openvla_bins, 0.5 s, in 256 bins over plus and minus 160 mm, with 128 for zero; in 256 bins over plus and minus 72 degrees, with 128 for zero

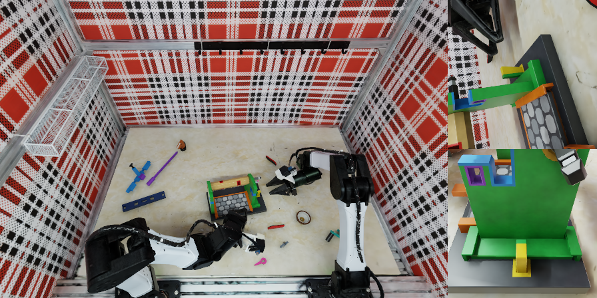R 191 160 951, -92 37 14, -21 -76 62, 30. L 66 244 827, 52 -28 81, -16 89 42, 53. Camera 886, 0 -64 -77

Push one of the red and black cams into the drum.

128 128 128 128 128 128 88 128 128 128 128 128 128 151
